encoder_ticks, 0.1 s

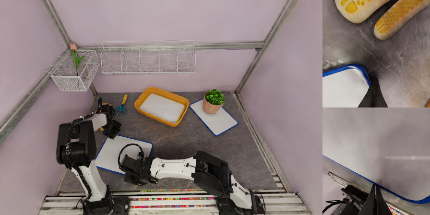R joints 75 131 93 -25 -8 86, 117 215 13, -1 47 -88, -17 -87 -46, 0. L joints 6 112 69 -35 3 -54, 384 337 14, 20 -4 -98, 85 -50 19, 0. Camera -45 56 793, 63 -1 -77, -1 -100 0
2898,3536,3105,1761,1960,3024,0,2116,3325,2830,1653,2084,1429,0

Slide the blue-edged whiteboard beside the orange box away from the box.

2896,3538,3103,1757,1972,3028,0,2143,3294,2781,1611,2052,1461,0
